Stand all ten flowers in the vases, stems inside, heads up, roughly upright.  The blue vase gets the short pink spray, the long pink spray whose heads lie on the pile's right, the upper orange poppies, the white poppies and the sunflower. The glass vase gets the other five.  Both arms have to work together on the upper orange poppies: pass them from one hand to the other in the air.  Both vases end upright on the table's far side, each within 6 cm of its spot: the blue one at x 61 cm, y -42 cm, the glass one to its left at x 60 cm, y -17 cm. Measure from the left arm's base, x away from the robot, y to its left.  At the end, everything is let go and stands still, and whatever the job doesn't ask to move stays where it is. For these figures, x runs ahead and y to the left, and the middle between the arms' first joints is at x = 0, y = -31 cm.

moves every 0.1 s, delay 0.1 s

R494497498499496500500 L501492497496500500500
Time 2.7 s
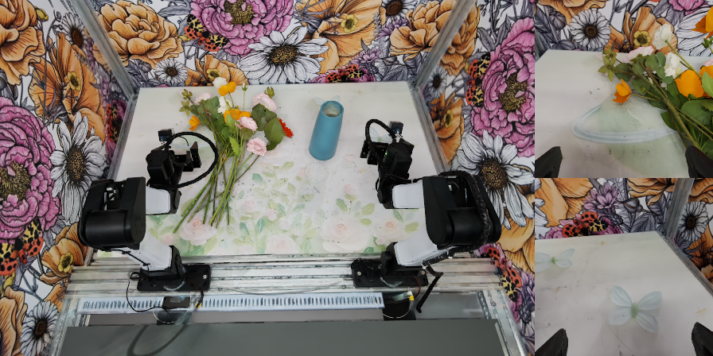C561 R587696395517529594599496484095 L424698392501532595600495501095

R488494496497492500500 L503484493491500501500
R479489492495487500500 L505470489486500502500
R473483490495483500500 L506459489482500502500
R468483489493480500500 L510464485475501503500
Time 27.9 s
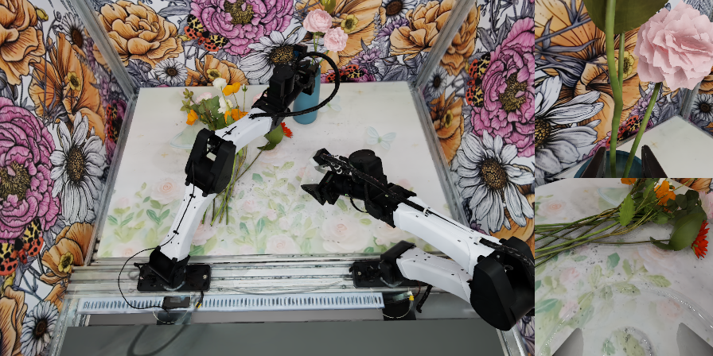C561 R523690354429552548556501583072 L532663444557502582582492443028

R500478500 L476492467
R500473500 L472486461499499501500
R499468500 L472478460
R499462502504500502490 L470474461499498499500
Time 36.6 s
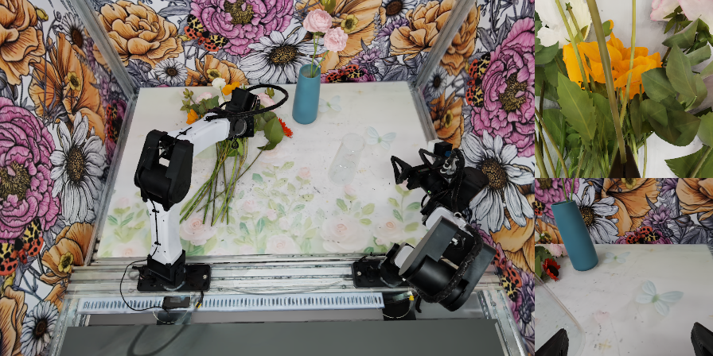C561 R593684372463515591593512536094 L470706413499583556600500502001

R494475509516485495500
R495473506514488494500
R496474506514488494500
R497478506512488495500
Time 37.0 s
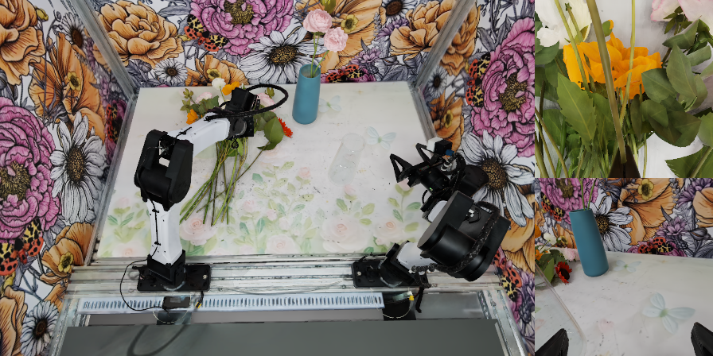C561 R593682375454508589589509545094 L470706413499583556600500502001

R497484508511487497500
R497484505510490497500
R496483502509492496500
R496481499508494495500
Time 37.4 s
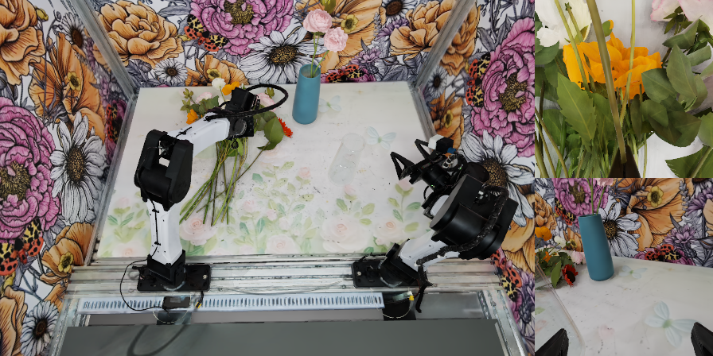C561 R593682377448504586586508551094 L470706413499583556600500502001

R497483499507495495500
R497485500506496496500
R498485500505496496500
R498488500504497497500
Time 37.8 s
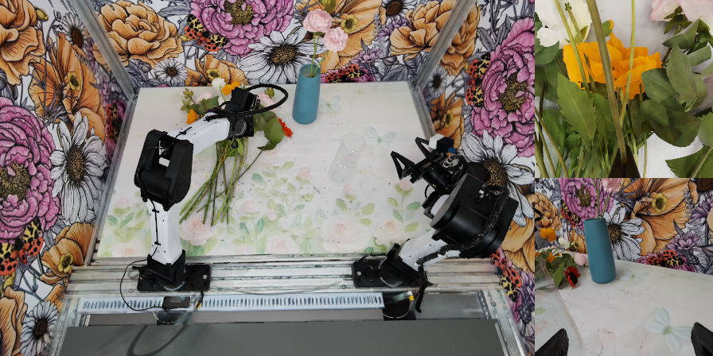C561 R592680376446502584584504554094 L470706413499583556600500502001

R498492500503498498500
R499497499
hold
hold
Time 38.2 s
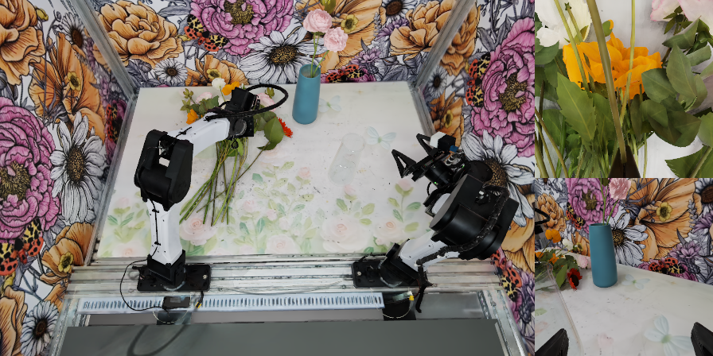C561 R592677376444501583583500556094 L470706413499583556600500502001

hold
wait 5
L511496499
L521492500
L532490500
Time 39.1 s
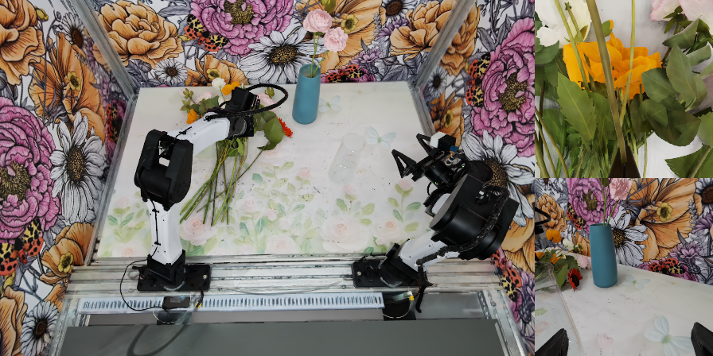C561 R592677376445501583583501555094 L471705414499583555600499502001

L539490498
L538488493502499502500
L532486492503497502499
L519474491505496502499
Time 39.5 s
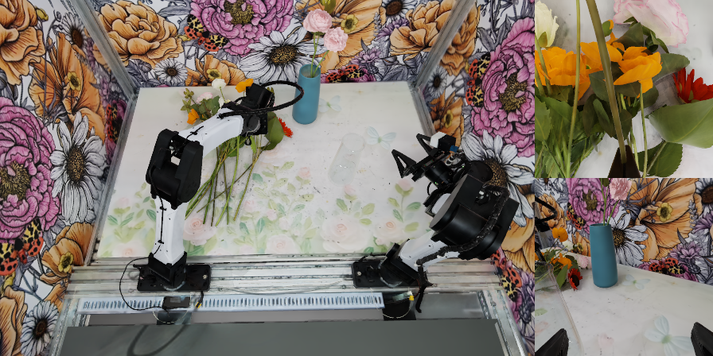C561 R592677376445501583583501555094 L485702412502583555600498499001

L509464490508496502499
L501459490509496502499
L498447489511497502499
L498435488514497500499
